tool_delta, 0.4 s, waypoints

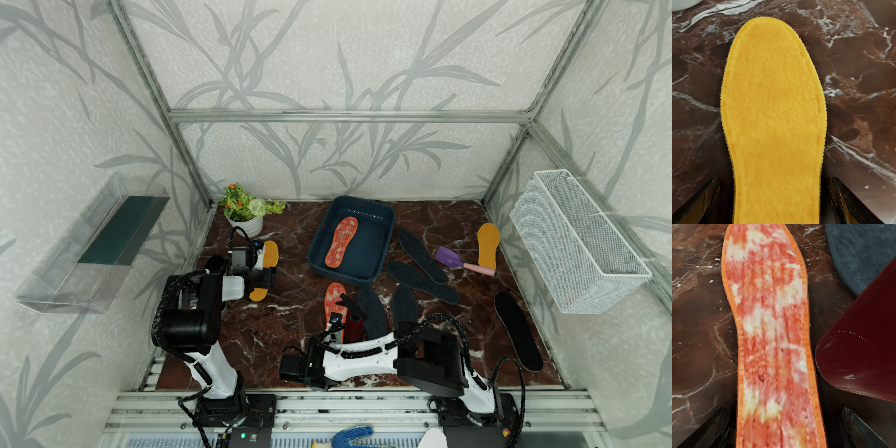R -6 875 277, 13 77 62, 98 0 -21, 75. L -251 875 512, 6 79 61, 100 0 -9, 73. Camera 889, 0 77 64, 100 0 0

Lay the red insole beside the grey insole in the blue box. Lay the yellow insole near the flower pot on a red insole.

R497501497500497499482 L497500498499498499482
